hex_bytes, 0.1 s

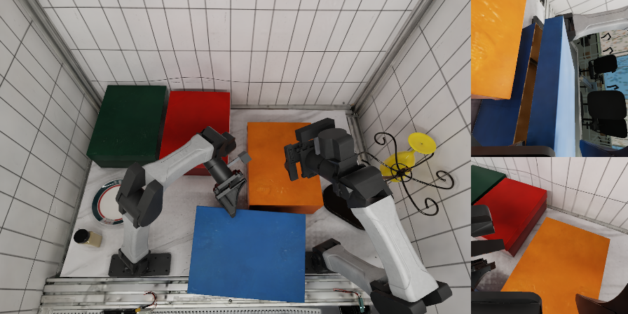R 191 673 334, -32 64 69, 91 0 41, 74. L -3 788 225, 59 46 -67, 6 -85 -53, 74. Camera 959, 1 89 46, 100 -1 0

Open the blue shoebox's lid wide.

8008008008008008000007F681A80481F7F582D004
